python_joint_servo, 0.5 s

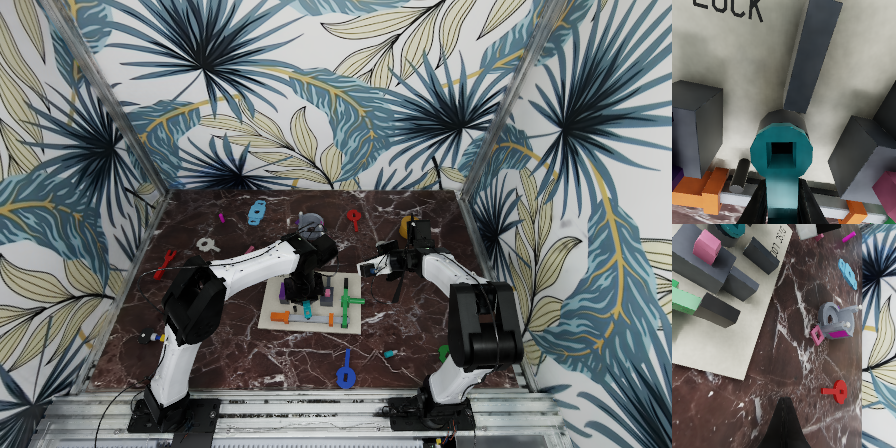R joints 3 94 55 -17 -41 -103, 373 -175 102, 38 68 -63, 73 19 65, 0. L joints -47 122 97 -66 2 -58, 272 6 45, -7 -1 -100, 18 -98 0, 20. Camera -113 -65 890, 62 -1 -79, -1 -100 1
right.servo_j([0.045, 1.647, 0.957, -0.295, -0.717, -1.795])
right.gripper.move(0.000)
left.servo_j([-0.822, 2.136, 1.693, -1.149, 0.037, -1.008])
left.gripper.move(0.020)

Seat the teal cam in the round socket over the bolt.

left.servo_j([-0.869, 2.067, 1.589, -1.026, -0.059, -1.059])
left.gripper.move(0.007)
